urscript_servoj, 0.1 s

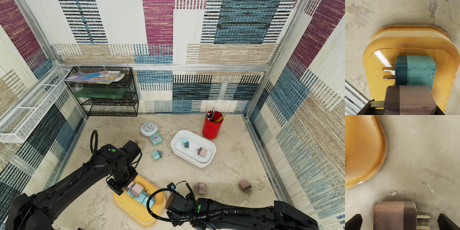R joints 68 79 37 -25 14 29, 149 -58 32, 36 25 -90, 58 -82 0, 84. L joints -32 87 70 -75 0 -88, 213 173 120, -4 2 -100, 82 -57 -4, 60. Camera -44 -18 840, 69 -2 -73, -2 -100 1
servoj([1.1796, 1.3821, 0.6529, -0.4405, 0.2418, 0.5067]) # right
rq_move(22) # right
servoj([-0.5512, 1.5151, 1.2260, -1.3113, -0.0033, -1.5280]) # left
rq_move(88) # left

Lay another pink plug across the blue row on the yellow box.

servoj([1.1786, 1.4033, 0.6338, -0.4216, 0.2390, 0.5101]) # right
rq_move(18) # right
servoj([-0.5633, 1.5189, 1.2253, -1.2870, -0.0089, -1.5353]) # left
rq_move(201) # left
